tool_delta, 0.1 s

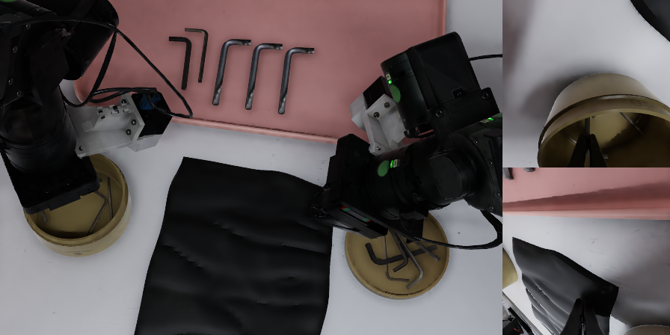R 84 683 289, -58 81 10, 79 59 -15, 0. L -166 676 302, -2 100 -4, 44 -2 -90, 3. Camera 701, 2 90 44, 100 -3 0

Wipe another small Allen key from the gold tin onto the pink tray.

R498506500496500501500 L512508442501501493497
